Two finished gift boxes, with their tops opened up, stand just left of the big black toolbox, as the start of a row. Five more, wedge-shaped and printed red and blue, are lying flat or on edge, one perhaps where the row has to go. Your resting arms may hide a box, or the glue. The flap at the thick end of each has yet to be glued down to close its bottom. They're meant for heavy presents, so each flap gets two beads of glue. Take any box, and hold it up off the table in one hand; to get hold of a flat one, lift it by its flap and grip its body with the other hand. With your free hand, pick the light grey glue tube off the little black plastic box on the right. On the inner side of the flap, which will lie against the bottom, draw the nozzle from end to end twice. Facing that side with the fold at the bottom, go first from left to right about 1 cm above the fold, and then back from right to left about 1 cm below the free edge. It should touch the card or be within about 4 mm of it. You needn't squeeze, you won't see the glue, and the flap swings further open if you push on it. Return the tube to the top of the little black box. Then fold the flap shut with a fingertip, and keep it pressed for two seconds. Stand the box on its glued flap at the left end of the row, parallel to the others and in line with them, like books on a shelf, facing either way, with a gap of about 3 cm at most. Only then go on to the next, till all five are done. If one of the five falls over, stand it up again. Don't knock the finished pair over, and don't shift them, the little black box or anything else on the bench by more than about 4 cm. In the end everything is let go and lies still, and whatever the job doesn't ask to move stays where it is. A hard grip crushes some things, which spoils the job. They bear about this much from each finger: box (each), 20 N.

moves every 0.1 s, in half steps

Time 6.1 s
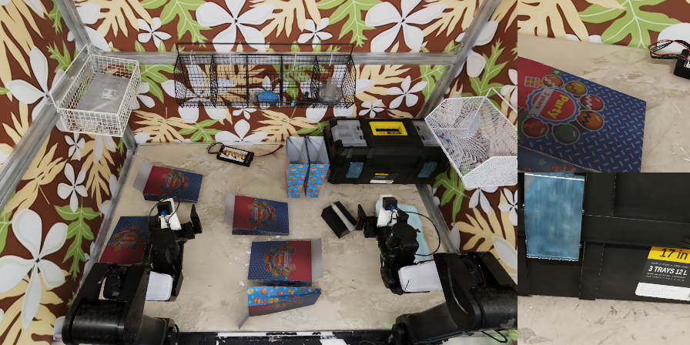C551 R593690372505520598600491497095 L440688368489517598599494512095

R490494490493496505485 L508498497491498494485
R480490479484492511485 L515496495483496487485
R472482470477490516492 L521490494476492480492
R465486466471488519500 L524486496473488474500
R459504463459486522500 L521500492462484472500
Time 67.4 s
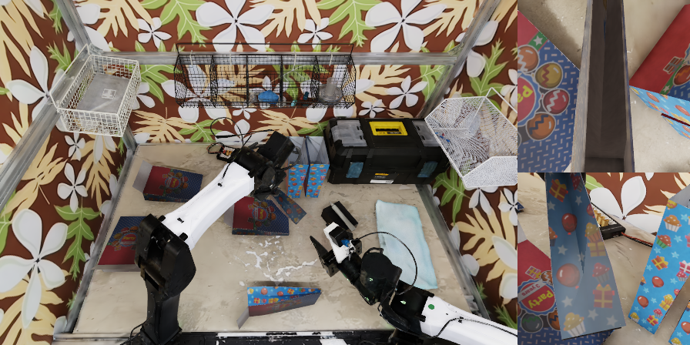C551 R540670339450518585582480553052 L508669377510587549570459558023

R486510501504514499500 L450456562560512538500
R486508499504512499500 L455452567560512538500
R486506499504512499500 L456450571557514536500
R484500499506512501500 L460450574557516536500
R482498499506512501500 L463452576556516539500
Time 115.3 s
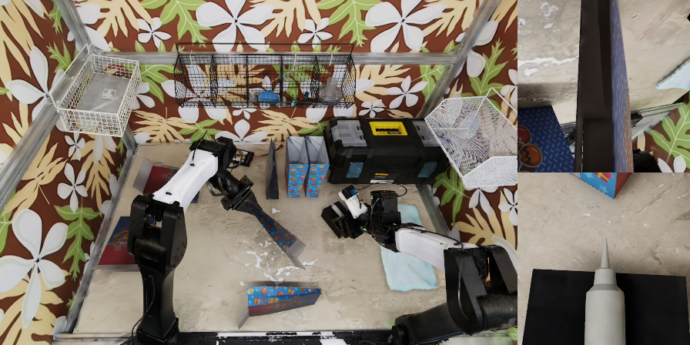C551 R569705371463571560585500552068 L502678358567569473569455557020

hold
R500500500500500500460
R500500500500500500460
R500500500498500500462
R502500500498500500482
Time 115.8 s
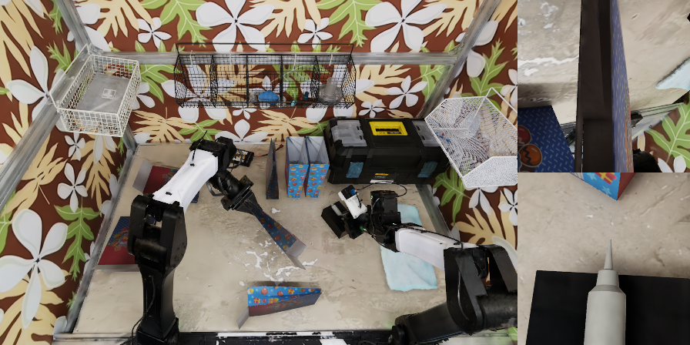C551 R569705371462571560585500553018 L502678358567569473569455557020

R502500500500502500491
R500500500500502500494
R500500500500500500494
R502500500500502498494
R502480500500502498504
R502462500
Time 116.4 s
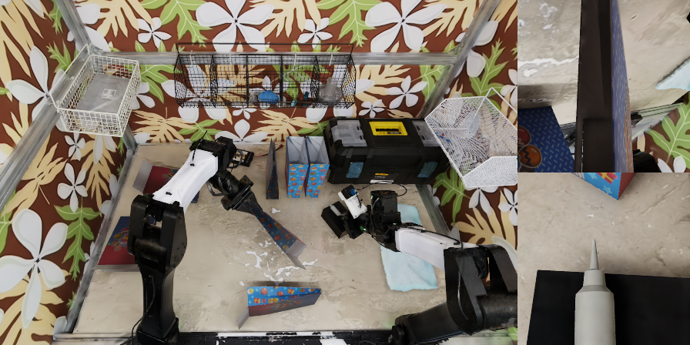C551 R569705371462571559585501553017 L502678359567569473569455557020

R501440492506494497500
R498418486513486496500
R492416467523472494500
R485426448527462491500
R479448427527456489500
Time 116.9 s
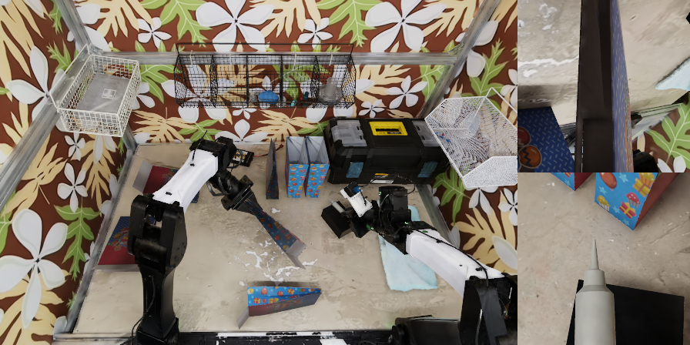C551 R567692366458567561578492562017 L502678359567569473569455557020

R477470409525454490500
R480490424517464491500
R478494425517464493500
R476494421521464492500
R476496423519466493500
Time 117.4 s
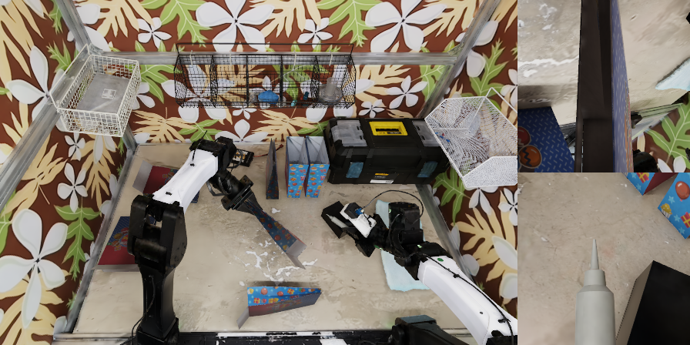C551 R565689351449562559563480575017 L502678359567569473569455557020

R473494419521464492500
R467494419521462492500
R470500422517464493500
R465498419519464493500
R464498421519462491500
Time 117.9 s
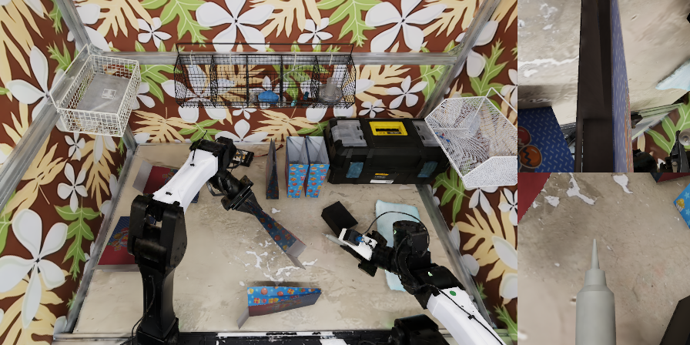C551 R559686337440557556545466583017 L502678359567569473569455557020

R467500427515466493500
R469496441513470494500
R471496450511474494500
R472498456511476492500
R480494467511482494500
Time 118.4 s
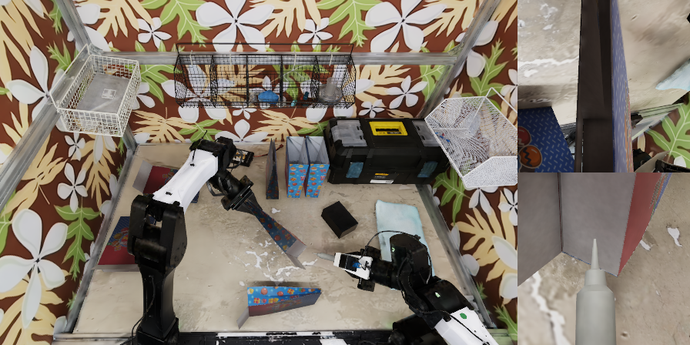C551 R552683325431554548526457587017 L502678359567569473569455557020

R488494480511490494500
R483486487509490494500
R476476488509486496500
R481476495508490499500
R491476504508496501500
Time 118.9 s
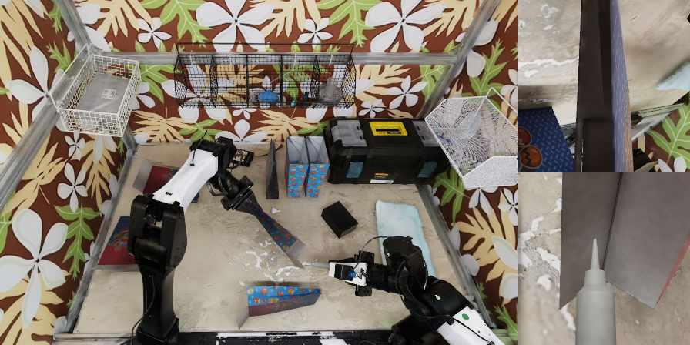C551 R548683321428555541516455588017 L502678359567569473569455557020

R499482508508502501500
R501484508508502501500
R499484508508502501500
R499482506508500501500
R499484506508500501500
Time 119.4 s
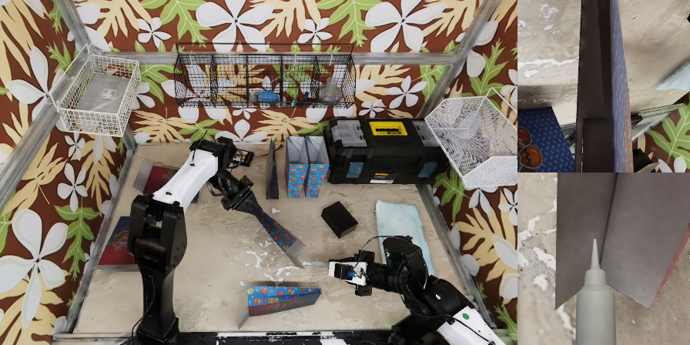C551 R548682322428555542516454587017 L502678359567569473569455557020

R499486504506500501500
R500492502
R500494502
R500496502
hold
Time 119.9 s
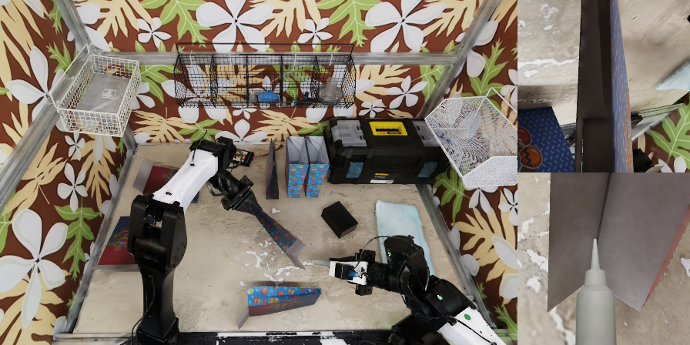C551 R548681322428554543516452586017 L502678359567569473569455557020

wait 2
R498520511487502494500
R498544521471504487500
R497562529460504481500
R497570531458506479500
R498560525464504482500
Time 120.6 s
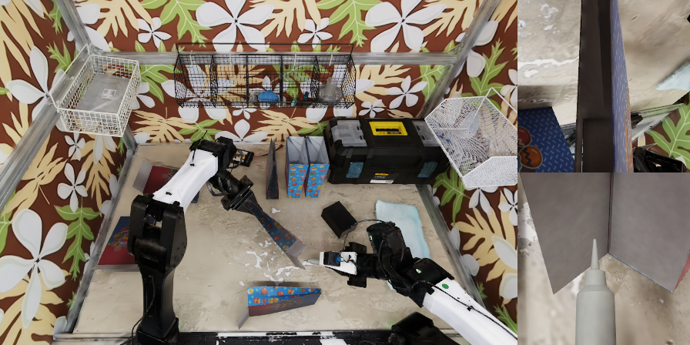C551 R547691326436570531513471595017 L502678359567569473569455557020

R498552523469504485500
R490532510480498489500
R481520497487492494500
R482512491491492497500
R486512490493492497500
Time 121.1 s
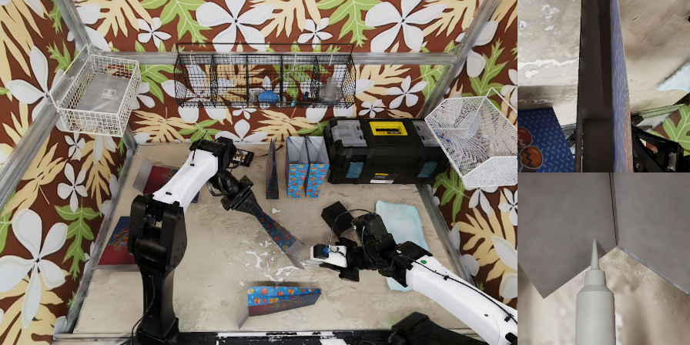C551 R545696328439577522510481598017 L502678359567569473569456557020

R490502492498494500500
R490490490502494502500
R488478488507492505500
R483468487512492508500
R483464485512490508500
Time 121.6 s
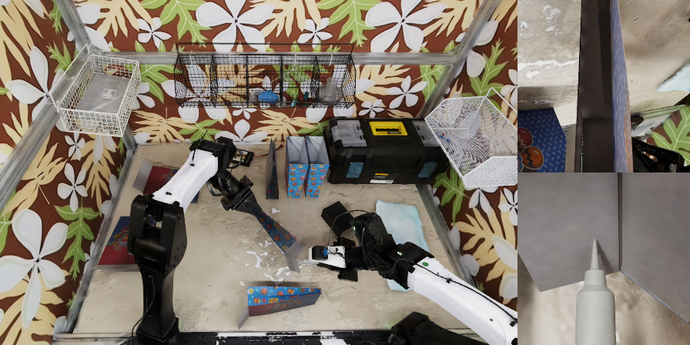C551 R542692327437574523507476597017 L502678359566570473570456557020

R481464485510490508500
R481466487509490506500
R481466485509490506500
R483466483509490506500
R483466483509490506500
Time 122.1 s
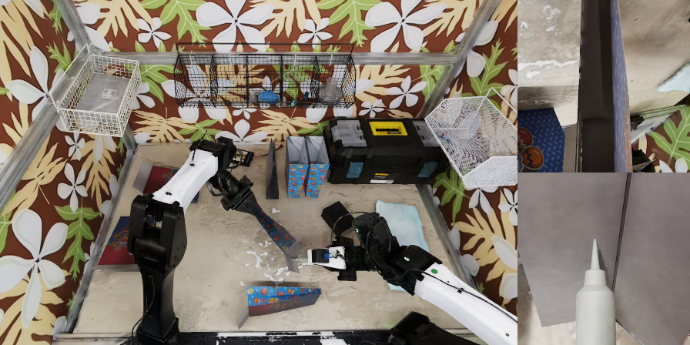C551 R538684326431568526503467594017 L502678359566570473570456556020

R483466485507492507500
R483466487507492507500
R483466487507492507500
R483466487507490507500
R486472488505492505500
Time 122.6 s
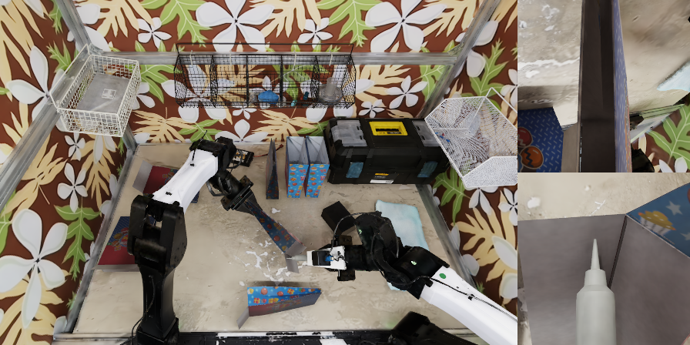C551 R535676324426562527500460592017 L502678359567569473569455556020

R488478488503494504500
R505490485503498504500
R522500484505502505500
R526508485503504504500
R525524479500504502500
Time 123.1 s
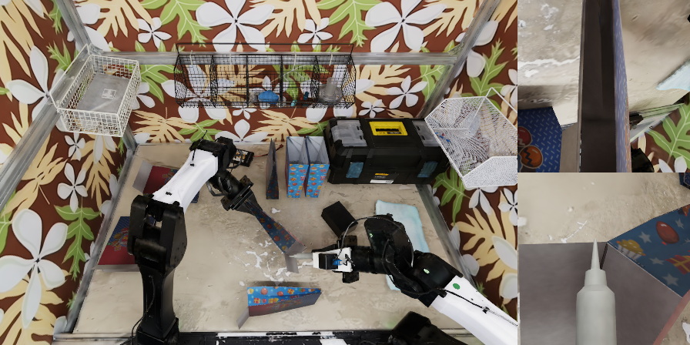C551 R536670323423556531502453588017 L502678358567569473569455556020

R518530476496500501500
R518530474498500500500
R514524477498500500500
R514526477498500500500
R515528479498500500500
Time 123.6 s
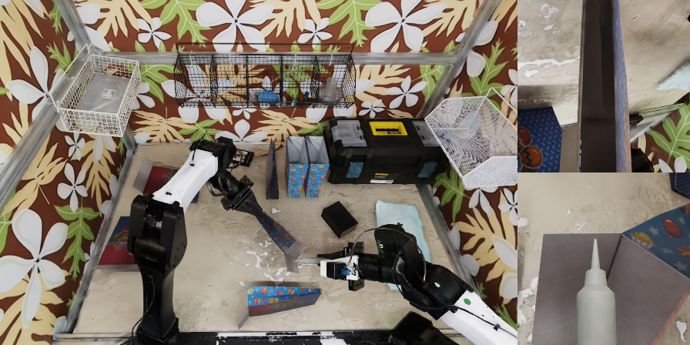C551 R538670319421552534504449586017 L502678359567569473569455556020

R513530481
R510530486
R506528489493498497500
R504534491491500496500
R504532491491500496500
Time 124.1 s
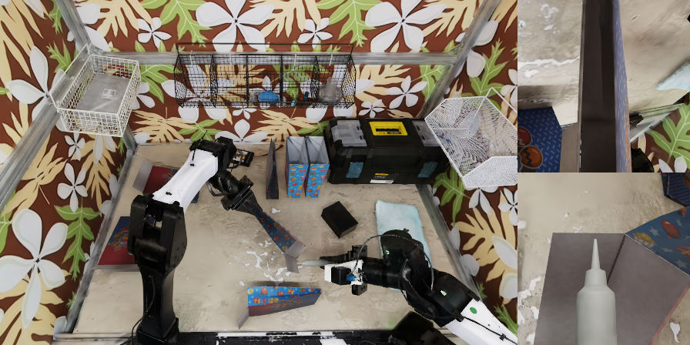C551 R540670318420549535505447585017 L502678359567569473569455556020

R503530491491500496500
R503528493491500496500
R503524493491500496500
R503516495493500497500
R501510496
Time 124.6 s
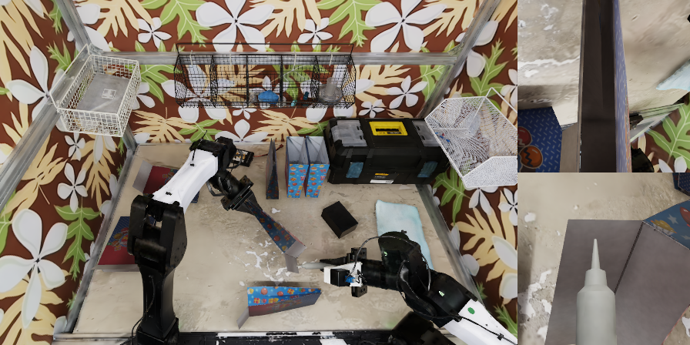C551 R540673317421551534504449586017 L502678359567569473569455556020

R500508498
R500504498
hold
hold
hold
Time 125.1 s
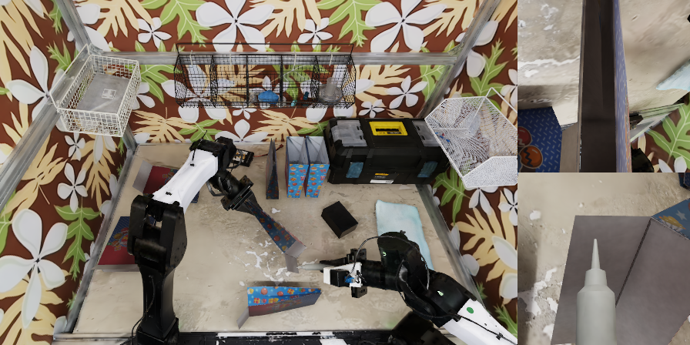C551 R540673317421552533503450587017 L502678359567569473569455557020

hold
hold
R481504507493496493500
R464510515485490486500
R458506516485490486500
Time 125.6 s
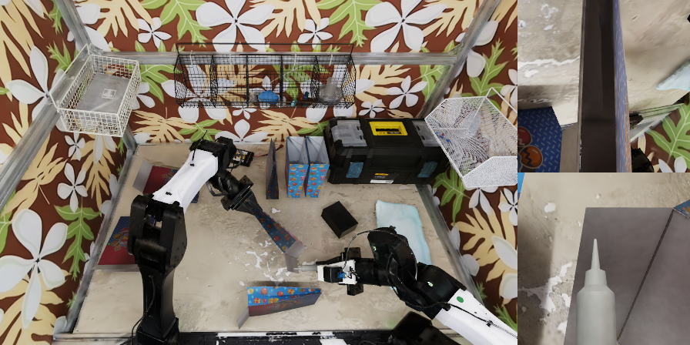C551 R537678318424560526499458591017 L502678359567569473569455557020

R462490513493490493500
R475480509502494500500
R479472508504494501500
R492488510502500500500
R502504512500504498500
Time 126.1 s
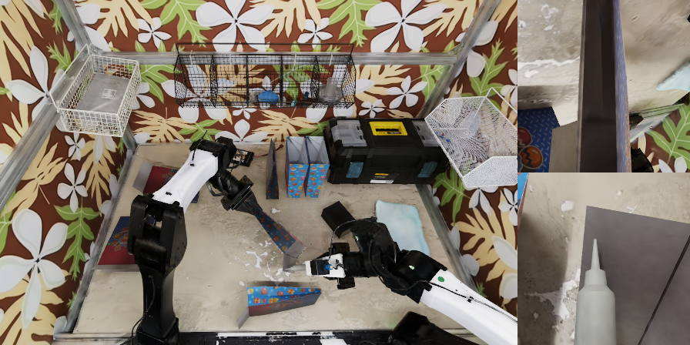C551 R534680319426564520494464593017 L502678359567569473569455556020

R512518510497506496500
R514530510495506493500
R516540509492508491500
R516540507490506492500
R516538509490508492500
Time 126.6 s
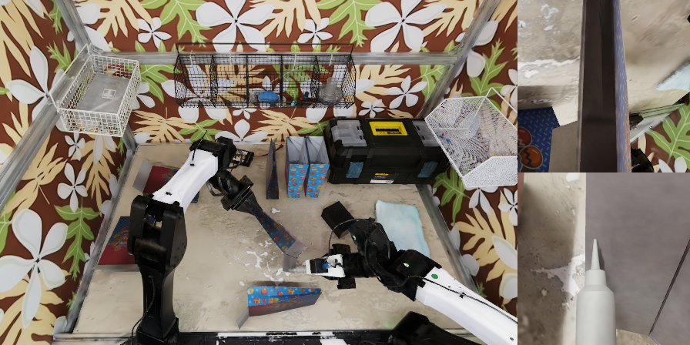C551 R537686321430569519497470595017 L502678359567569473569455556020

R516536511490508492500
R516536509490506490500
R516538509490508490500
R516538509488506490500
R518540507488508490500
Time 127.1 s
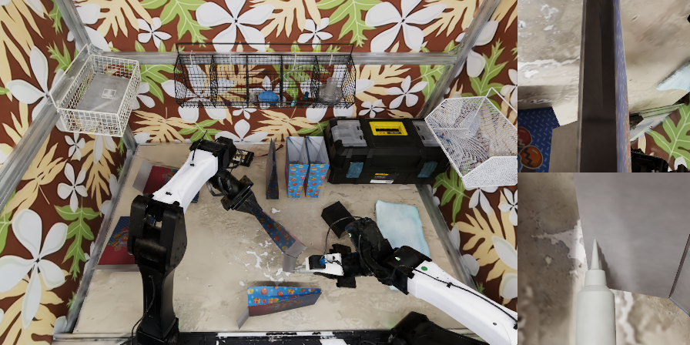C551 R540694322436575516500479598017 L502678359567569473569455556020

R518540509488508490500
R516540507488506490500
R512530510490506492500
R508520513493504493500
R514496499509504503500
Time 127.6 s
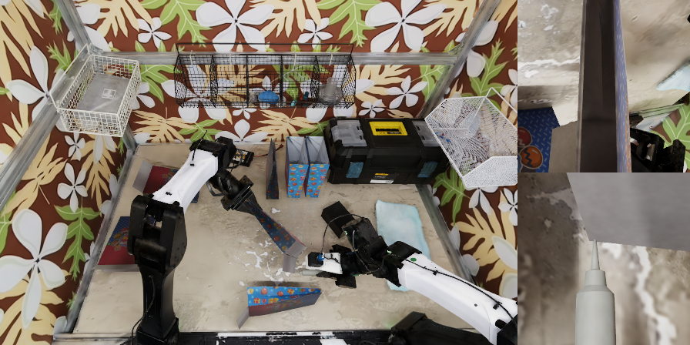C551 R543701323441580512504488599017 L502678359567569473569455556020

R522476488522504510500
R521466480531502515500
R515462481533500516500
R511470484529500513500
R511474482527500513500
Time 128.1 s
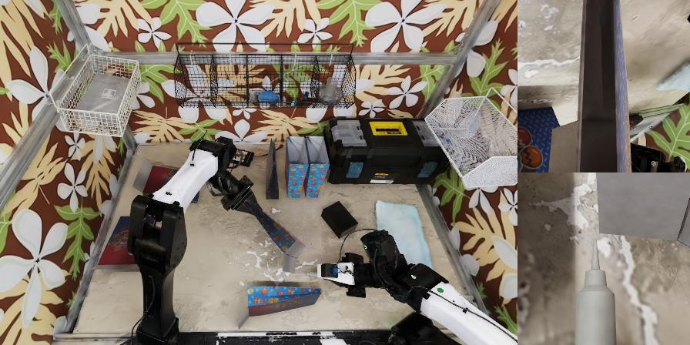C551 R547695319434570527508472596017 L502678359567569473569455556020

R506482489520500509500
R503490495511500504500
hold
hold
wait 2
R525498491502506498507
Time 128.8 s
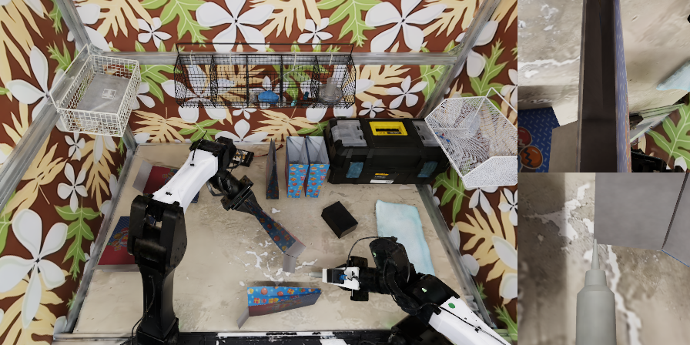C551 R547693318432566531510465593017 L502678359567569473569455556020

R549494481502512498500
R572490493502524498500
R578486506502528500500
R560496507496522499500
R555492514496518499500 L507498505498496500500
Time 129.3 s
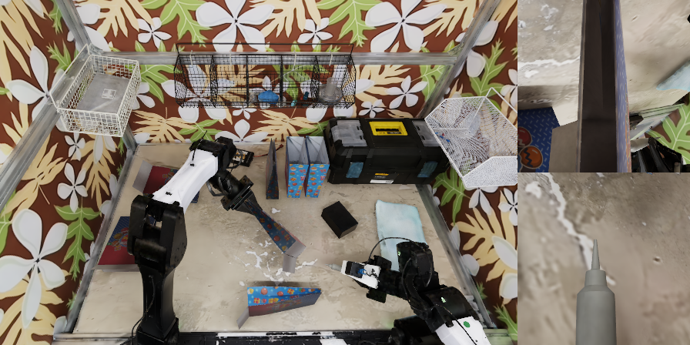C551 R562692321442566547531465588017 L502678359567569473569455557020

R553476523502516502500 L514496510496492503500
R554470531504518501500 L517496513496490503500
R553470537504516501500 L521494517498490502500
R552472541503514504500 L524496518499490504500
R556472549503516504500 L526498520499488504500
